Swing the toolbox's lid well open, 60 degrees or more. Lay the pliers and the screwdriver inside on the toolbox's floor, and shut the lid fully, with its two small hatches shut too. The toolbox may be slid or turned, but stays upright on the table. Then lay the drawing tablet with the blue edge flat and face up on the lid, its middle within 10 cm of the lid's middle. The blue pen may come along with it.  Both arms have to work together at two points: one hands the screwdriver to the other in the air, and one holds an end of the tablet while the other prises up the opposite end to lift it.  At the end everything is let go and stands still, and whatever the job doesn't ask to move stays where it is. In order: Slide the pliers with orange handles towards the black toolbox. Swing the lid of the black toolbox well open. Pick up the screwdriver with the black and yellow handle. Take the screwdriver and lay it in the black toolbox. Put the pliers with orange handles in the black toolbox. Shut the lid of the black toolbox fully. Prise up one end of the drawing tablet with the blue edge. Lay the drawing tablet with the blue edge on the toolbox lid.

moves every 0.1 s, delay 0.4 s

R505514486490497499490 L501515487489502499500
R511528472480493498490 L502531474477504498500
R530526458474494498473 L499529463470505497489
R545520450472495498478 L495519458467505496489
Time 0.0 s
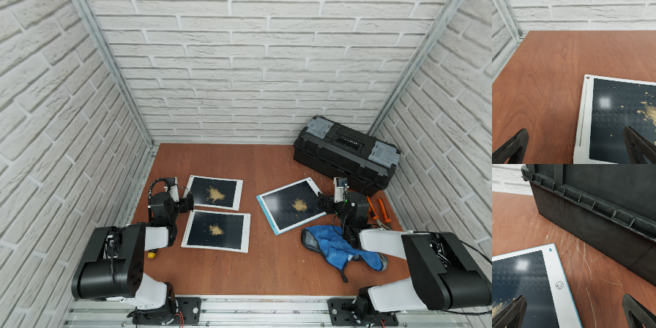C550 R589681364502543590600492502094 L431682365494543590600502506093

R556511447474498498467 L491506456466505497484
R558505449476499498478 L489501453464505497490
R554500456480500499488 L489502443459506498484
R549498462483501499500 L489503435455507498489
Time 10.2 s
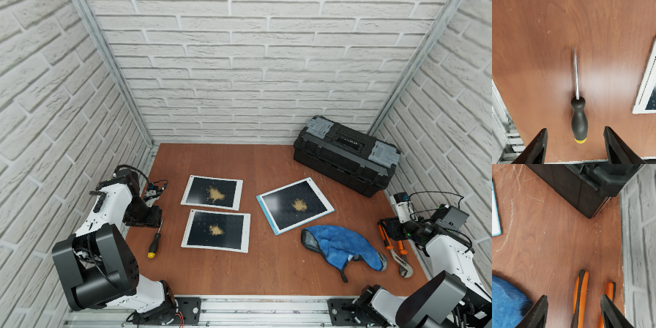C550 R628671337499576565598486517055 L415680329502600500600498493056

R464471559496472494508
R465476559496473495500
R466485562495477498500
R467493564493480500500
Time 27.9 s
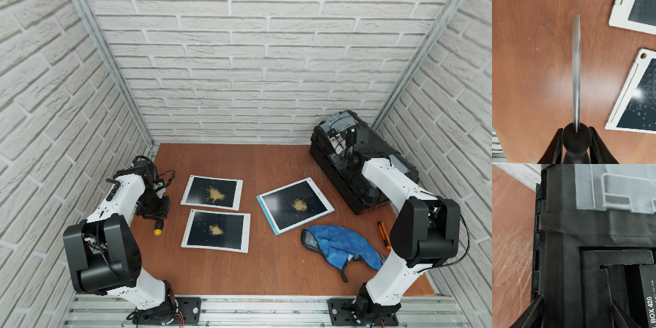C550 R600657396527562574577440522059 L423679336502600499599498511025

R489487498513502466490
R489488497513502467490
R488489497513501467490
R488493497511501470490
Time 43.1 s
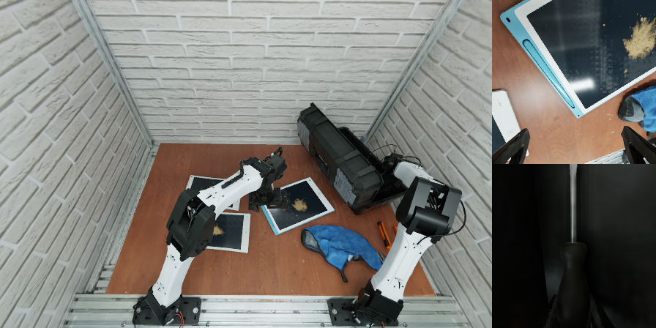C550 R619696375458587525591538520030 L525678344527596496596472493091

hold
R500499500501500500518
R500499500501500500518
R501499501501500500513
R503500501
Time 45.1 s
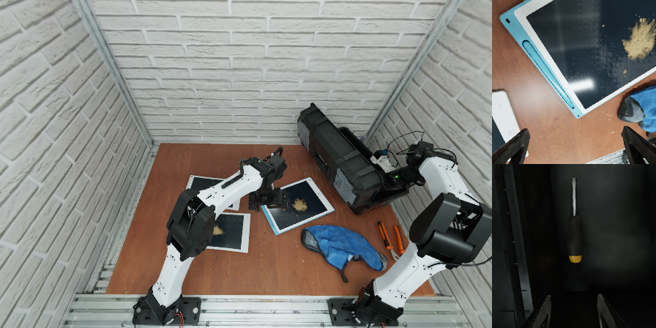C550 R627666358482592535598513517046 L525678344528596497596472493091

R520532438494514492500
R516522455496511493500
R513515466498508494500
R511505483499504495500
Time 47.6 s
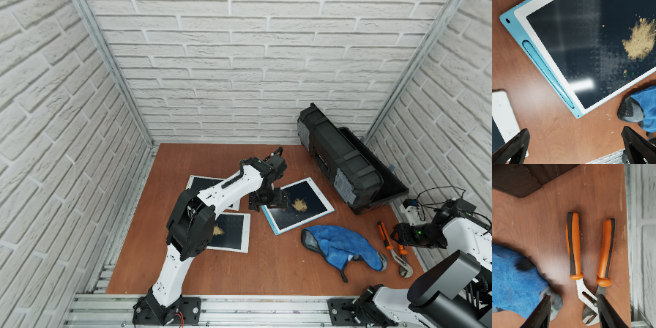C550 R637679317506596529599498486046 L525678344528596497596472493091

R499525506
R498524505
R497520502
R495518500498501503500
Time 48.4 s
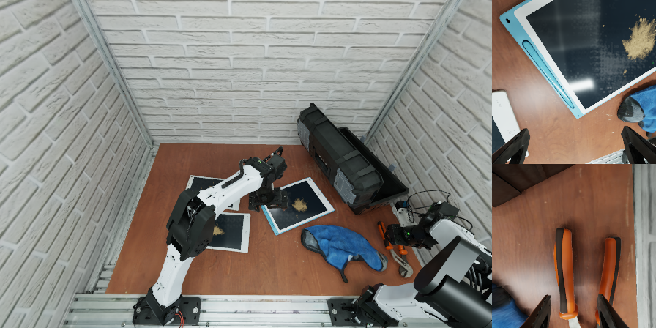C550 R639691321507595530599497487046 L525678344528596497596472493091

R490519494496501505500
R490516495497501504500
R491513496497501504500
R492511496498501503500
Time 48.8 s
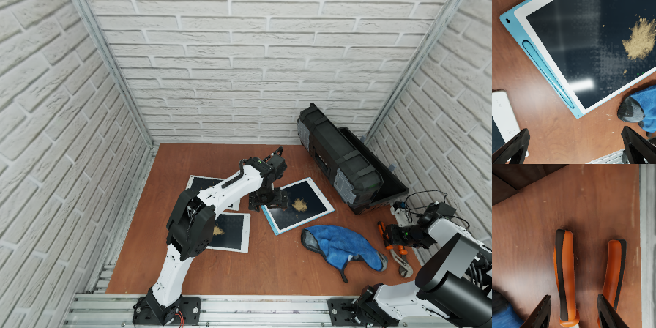C550 R638694322506596529599498487046 L525678344528596497596472493091

R492511496498501503500
R492511496498501503500
R492510496497501503500
R493509497498501503500
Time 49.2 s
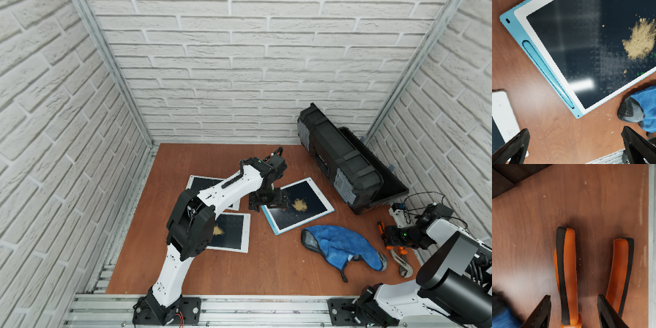C550 R638695321505596528599499487046 L525678344528596497596472493091

R496506498
R498503498
hold
hold
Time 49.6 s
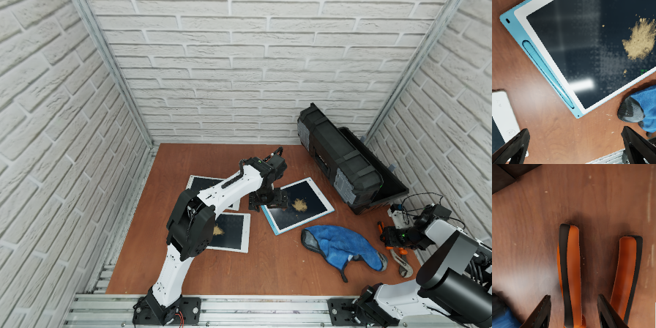C550 R636697321504596527599500487046 L525678344528596497596472493091

hold
R500500500500499500460
R500500500500499500460
R500500500500499500474
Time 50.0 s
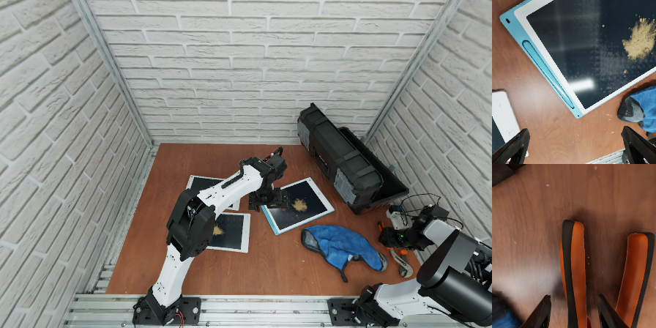C550 R636698320503596526599501486046 L525678344528596497596472493091

R499500500500499501479
R499500500500500501479
R499500500500500501479
R494490495497500503490
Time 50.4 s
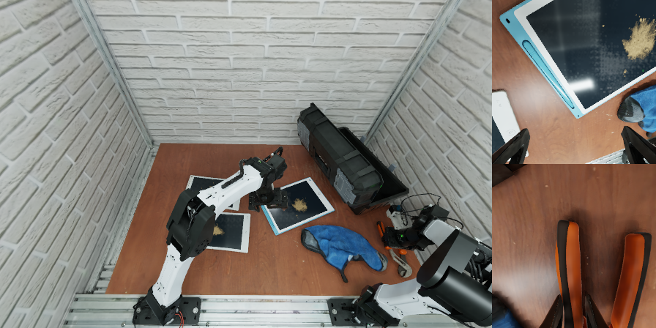C550 R636698320503596526599500486022 L525678344528596497596472493091

R489479489495500505490
R486464485492500507490
R485450483491500508490
R492428493491499506490
R498411503491497505490
R500411525491488504490
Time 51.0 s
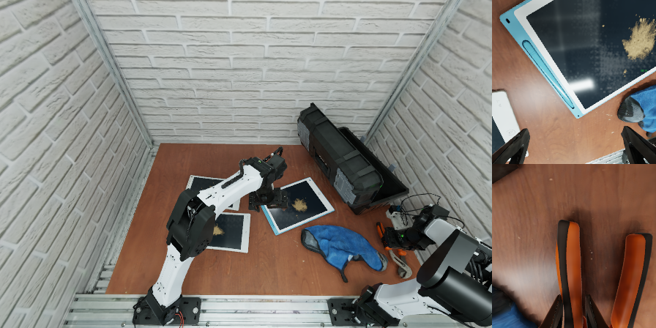C550 R633696317498598520599506486023 L525678344528596497596472493091

R496422540490479505490
R487453559490470505490
R483474571491465504490
R479490576496465499490
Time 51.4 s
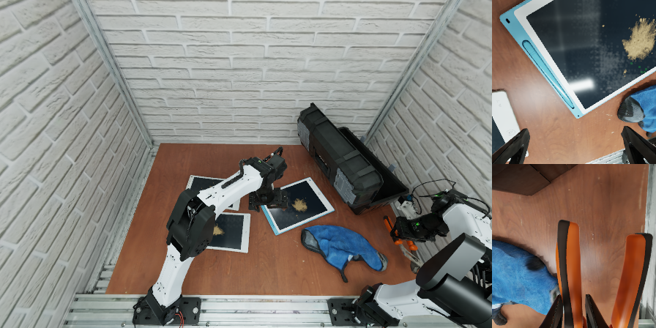C550 R634675320494598516599509487023 L525678344528596497596472493091

R480497579502466494490
R482500583511469488490
R486499590518471485490
R486510590523489490490
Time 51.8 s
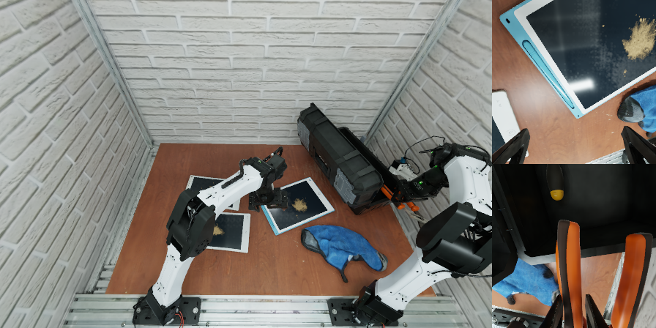C550 R633661351487599508597511520023 L525678344528596497596472493091

R486521590527505498490
R500539554516519503490
R515550526506528505490
R521543514503524503490
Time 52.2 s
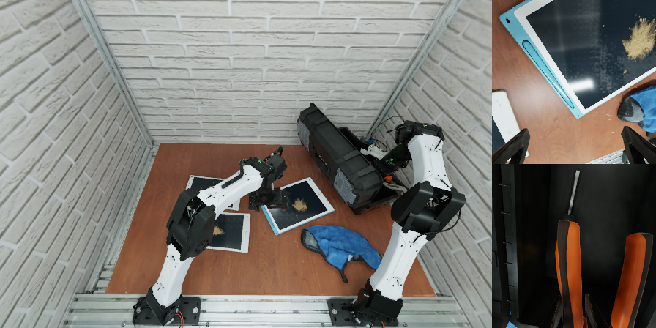C550 R626667380491598517587500548022 L525678344528596497596472493091

R523531512504518500490
R519517515507511497490
R513509516509506496490
R509509512507504496490
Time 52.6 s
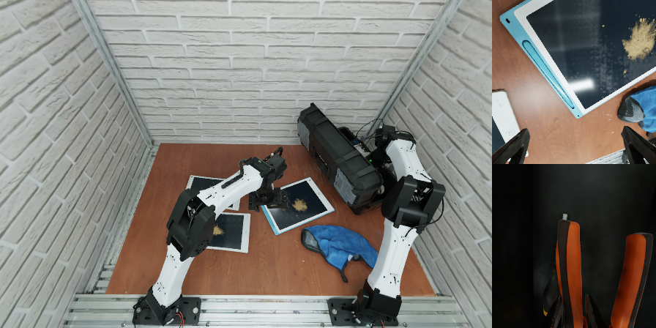C550 R623686387489597520594504533022 L525678344528596497596472493091

R507510507505503497490
R507501508505502497490
R507497506504502497490
R506496505503502498490
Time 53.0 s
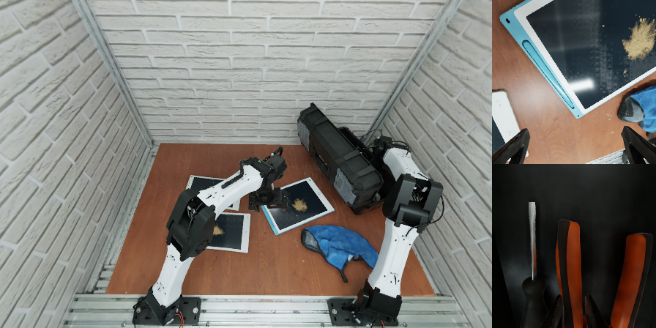C550 R626696387490597521597505525022 L525678344528596497596472493091

R505496505503502498490
R505496505503501498490
R505496505503501498490
R505496504503501498490
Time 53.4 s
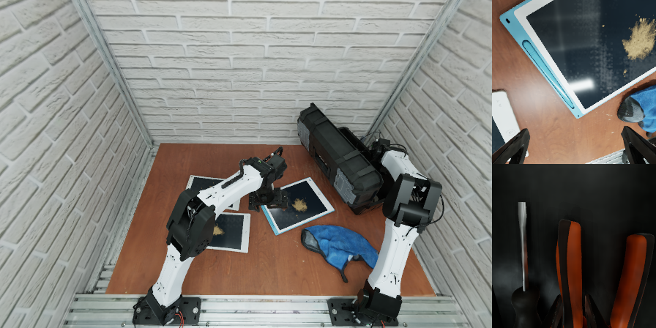C550 R627697388491597522597503525022 L525678344528596497596472493091

R503496504502501498490
R503496504
R503496503
R503496503
R502496501
R501496500
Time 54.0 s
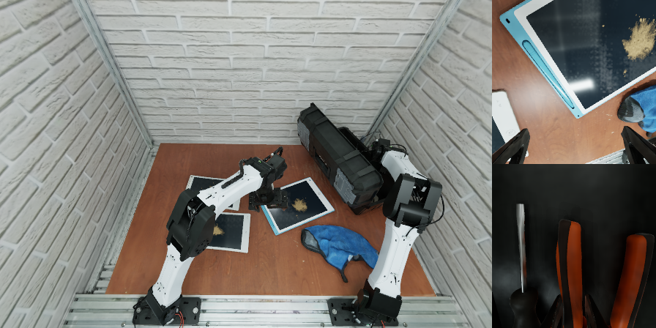C550 R627697388491597523597503524022 L525678344528596497596472493091

R500497500
R499497500
R499497499
R499497499
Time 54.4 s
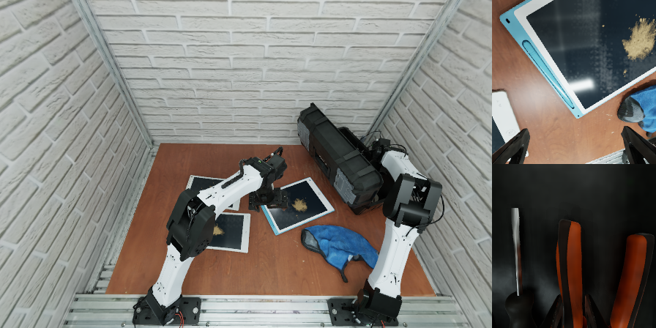C550 R628697389493597524597501524022 L525678344528596497596472493091

R499497500
R499497500
R500497500
R500497500
R500497500
R500497501
R500497502
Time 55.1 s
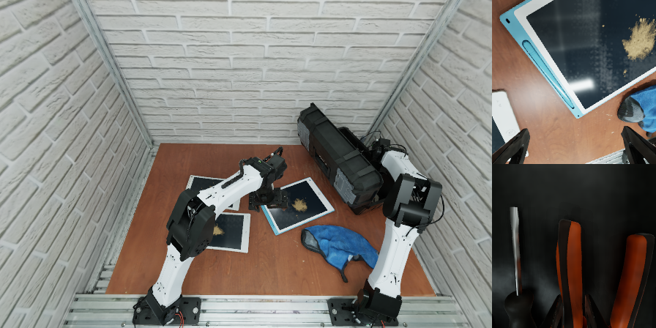C550 R628697389493597524597501524022 L525678344528596497596472493091

R500497502
R500497502
R500498501
hold
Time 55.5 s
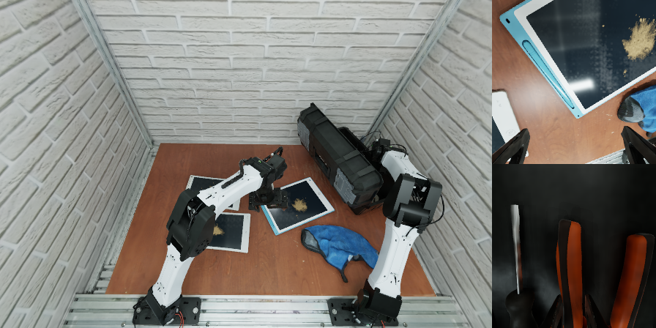C550 R628697388493597523597501524022 L525678344528596497596472493091

hold
R500499501501500500519
R500499501501500500519
R500499501501500500517
hold
R498503498
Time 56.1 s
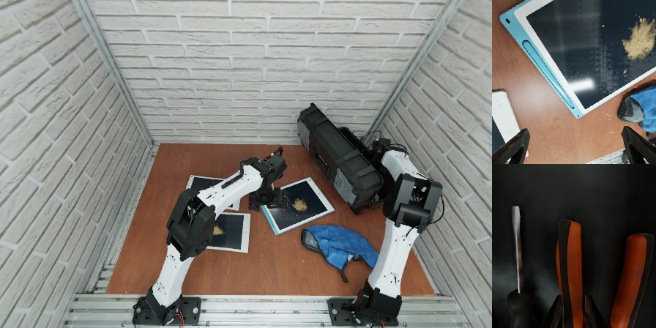C550 R628696389493597524597501524023 L525678344528596497596472493091

R498505497
R496495490495500502500
R494486484492500503500
R496470493497499502500
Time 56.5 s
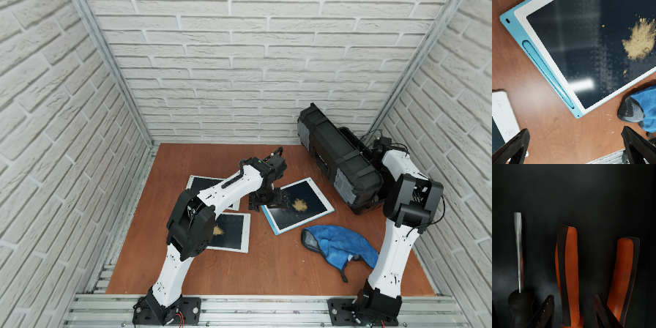C550 R628695390494596526597500524040 L525678344528596497596472493091

R499459503502498501500
R501452495510495500512
R503448482515493499512
R502450453518492499519
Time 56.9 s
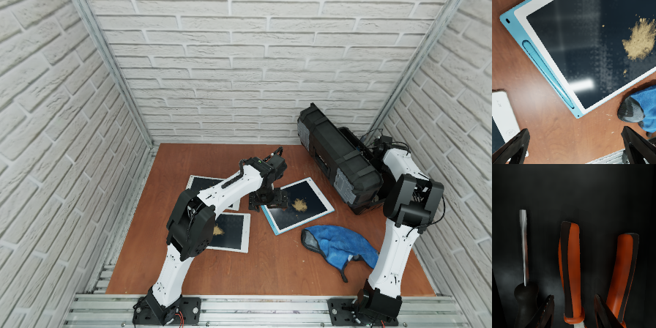C550 R628690389493597524597501524040 L525678344528596497596472493091

R505450441522492498512
R504454434525492497518
R502457435528492496512
R497461436531494495519
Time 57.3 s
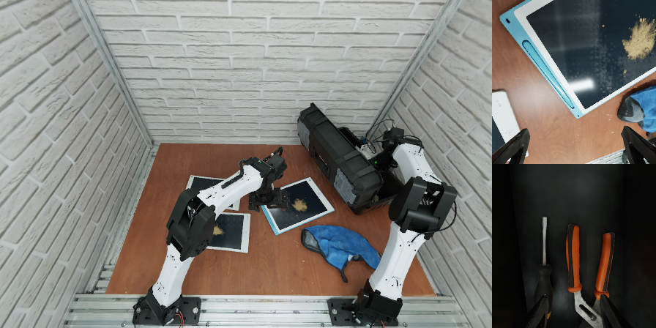C550 R628677386492594533596499526054 L525678344528596497596472493091

R493463435532495494513
R480464441534499495515
R470463446535503496508
R456465460535505497505
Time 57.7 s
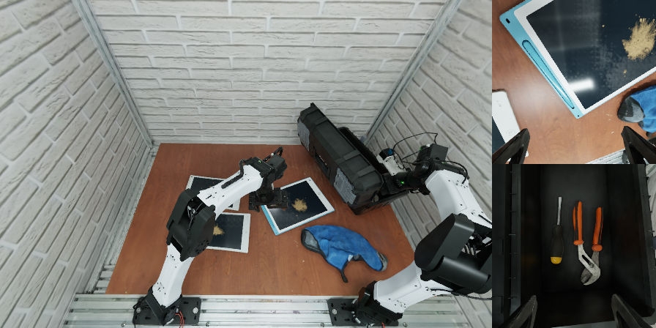C550 R629660360493583555596490527076 L525678344528596497596472493091

R450465471536506500500
R447469487534502503500
R448472497531499505500
R460486505520497507500
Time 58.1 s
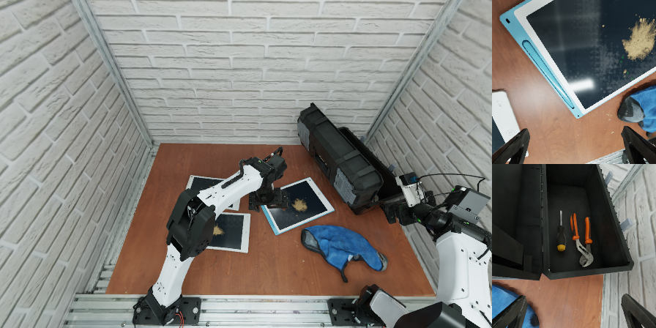C550 R623648336502560580595474516093 L525678344528596497596472493091

R471495508512496508500
R491500509506501506500
R502502508503504504500
R506500506502505502500
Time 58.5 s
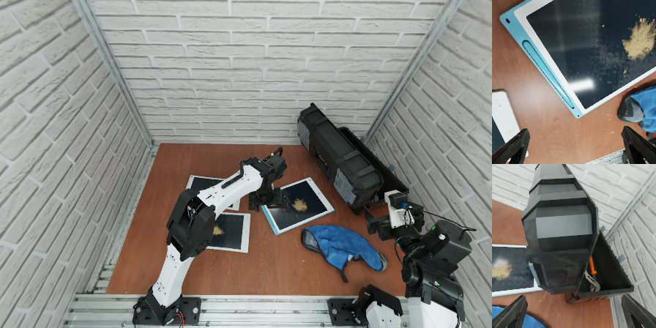C550 R598637328494524597594468514093 L525678344528596497596472493091

R507500505501505501500
R506502505501504501500
R505502505
R504503505
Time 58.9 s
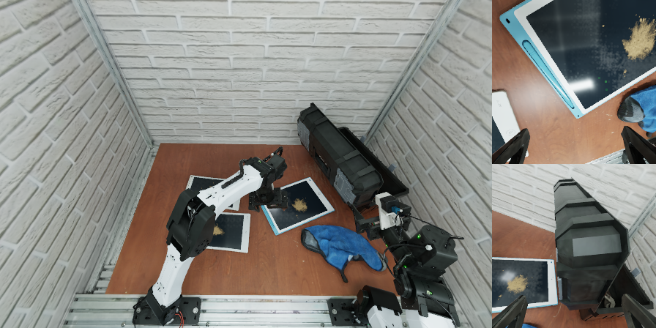C550 R594637329491519598595471514093 L525678344528596497596472493091

R502502504
R501502503
R501503502
R500503501
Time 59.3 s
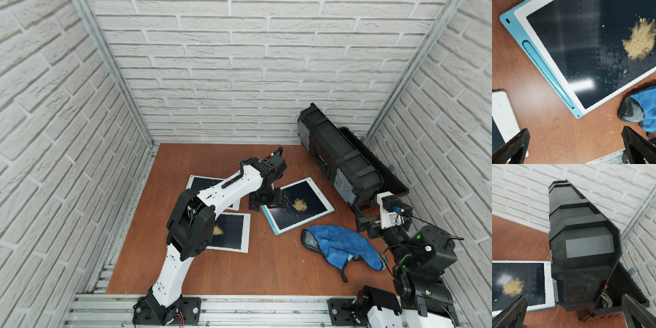C550 R596636330494518598595472511093 L525678344528596497596472493091

R500502500
hold
hold
R503499507501502499500
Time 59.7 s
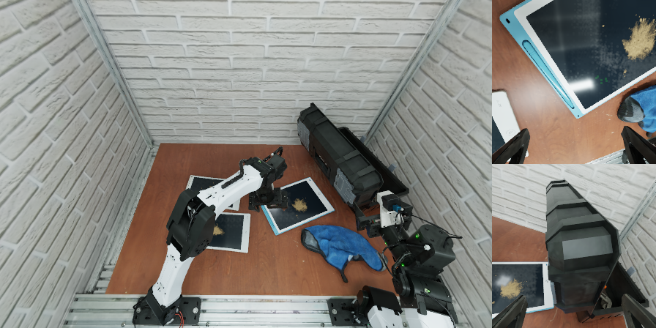C550 R596637331495518598595472510093 L525678344528596497596472493091

R507498514503505499500
R508499520504506499500
R509499522505507499500
R509495523504505503500
R508492523503503507500
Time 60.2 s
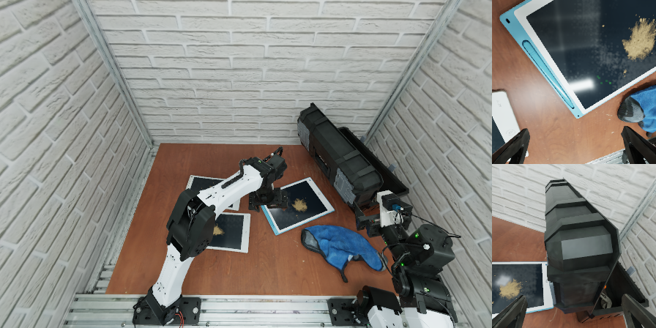C550 R596637332496518598595472509093 L525678344528596497596472493091

R509491524501501511500
R509488524501499514500
R509479522502497521500
R511472520503496527500
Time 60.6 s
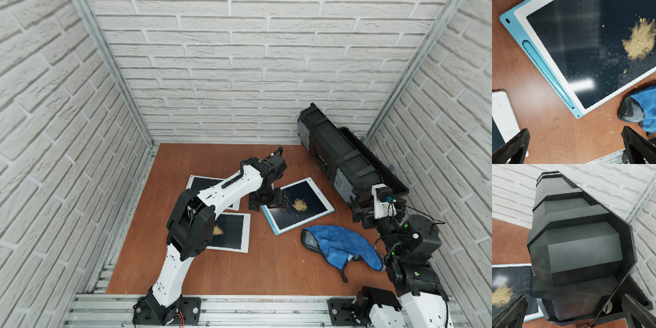C550 R598641340499520598596474506093 L525678344528596497596472493091

R523466520505499531500
R532463521507502533500
R538468520508504534500
R539476517507505534500
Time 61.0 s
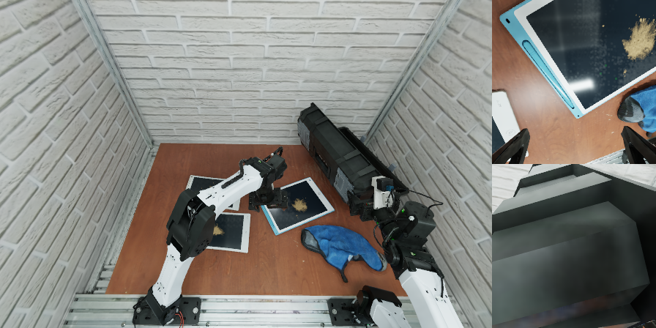C550 R600645346491528596599495510093 L525678344528596497596472493091

R538484515506506534500
R537490513505507535500
R534498512504508535500
R533503511503509535500
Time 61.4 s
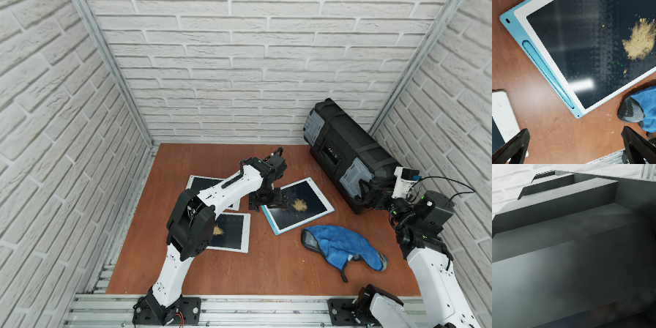C550 R610642352488524596596526506094 L525678344528596497596472493091

R529508510502510535500
R527511509502510535500
R522513506502512534500
R519514504501513533500
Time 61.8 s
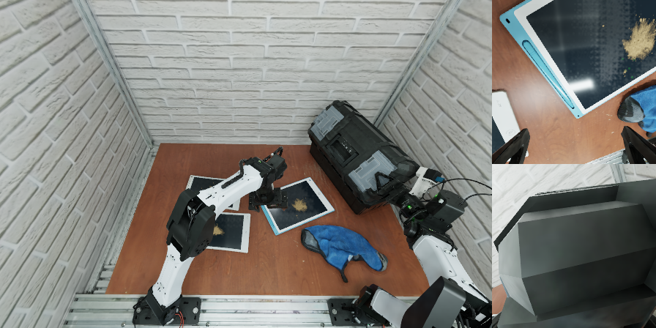C550 R624646357492520598578562494094 L525678344528596497596472493091

R508513499500509527500
R501510495499504520500
R496498483501500511500
R496486474504498504500
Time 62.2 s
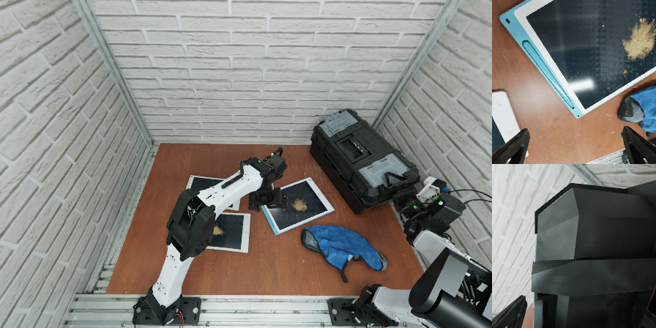C550 R632656358499523597548586480094 L525678344528596497596472493091

R495489462501498502500
R496490459500499501500
R487507461489500502488
R478526464478501505488
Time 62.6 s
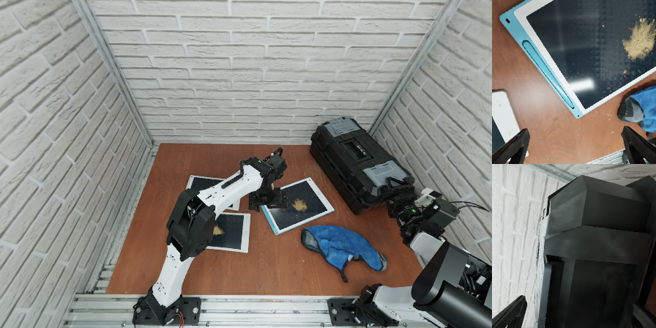C550 R633661354501527596529592474094 L525678344528596497596472493091

R464534467465502502476
R456537468456503499483
R444529474449497490470
R441524475444494483479
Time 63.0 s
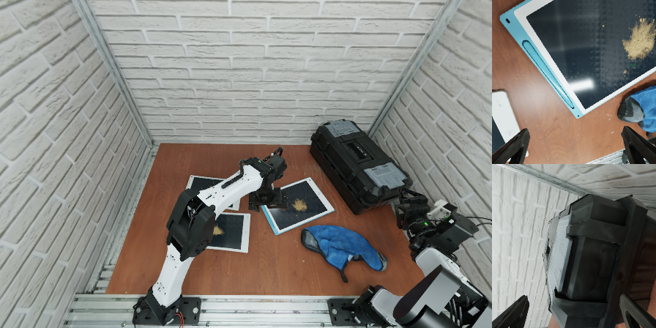C550 R632658342504529596528592471083 L525678344528596497596472493091

R435526487446481474467
R436528496450470468478
R448536507455460463472
R459539514461453462483
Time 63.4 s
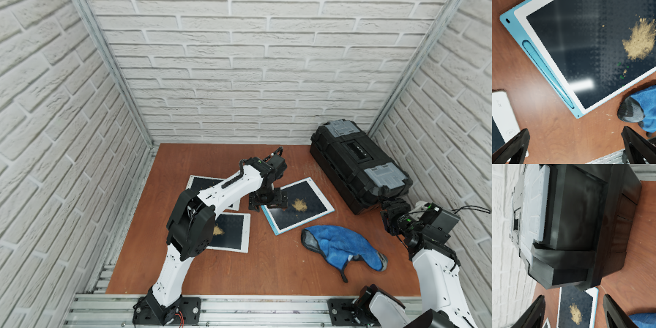C550 R612662340501563578536573441046 L525678344528596497596472493091

R473536521467447463484
R480530527472442466494
R493528535474440467500
R503528539474439467500
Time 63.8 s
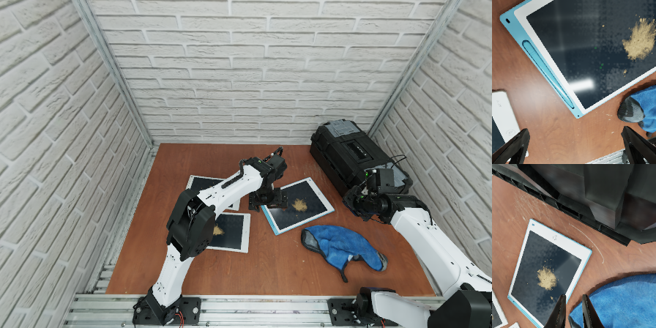C550 R589672346499591541577527442007 L525678344528596497596472493091

R516522541478447469500
R526517540481454470500
R527509529486467477500
R526505519489478482500
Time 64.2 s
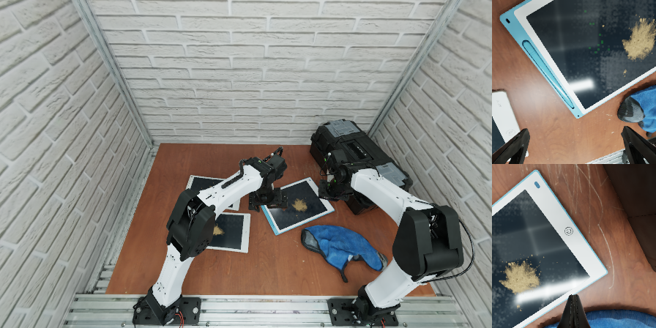C550 R582683362511597521599491490000 L525678344528596497596472493091

R520501505491487488500
R516499497492492492500
R511498492493495495500
R508498492493496496500
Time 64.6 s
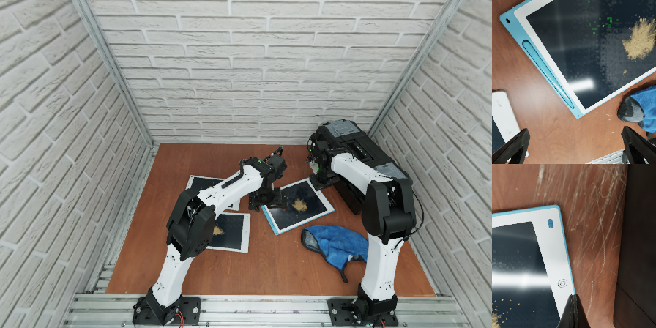C550 R586689377526595519592470527000 L525678344528596497596472493091

R507499492494497497500
R507499492494498497500
R506500492495499498500
R504501494496499499500
